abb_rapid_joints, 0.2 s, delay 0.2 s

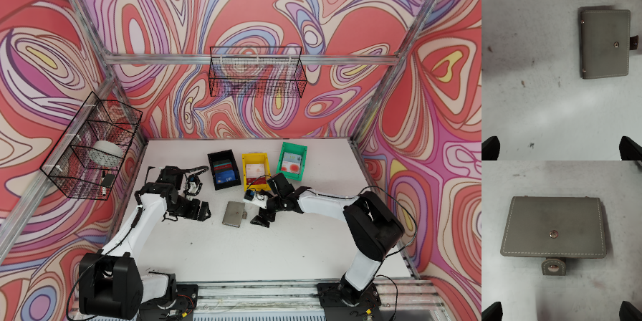R joints 37 102 57 -14 -26 -34, 287 0 52, 14 64 -76, 98 -22 -1, 91. L joints -8 74 55 -57 20 6, 247 216 123, 19 -36 -91, -29 -91 30, 91. Camera -130 61 878, 64 -1 -77, -1 -100 0
T_ROB_R: MoveAbsJ [36.6,102.2,57.3,-14.2,-25.7,-33.9], vmax, fine, tool0;
T_ROB_R: g_MoveTo 91.0;
T_ROB_L: MoveAbsJ [-7.7,73.9,55.0,-57.0,19.8,6.0], vmax, fine, tool0;
T_ROB_L: g_MoveTo 91.0;

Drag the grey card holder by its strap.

T_ROB_R: MoveAbsJ [38.2,103.7,59.7,-16.6,-23.3,-32.6], vmax, fine, tool0;
T_ROB_R: g_MoveTo 62.6;
T_ROB_L: MoveAbsJ [-7.7,73.9,55.0,-56.8,19.8,6.0], vmax, fine, tool0;
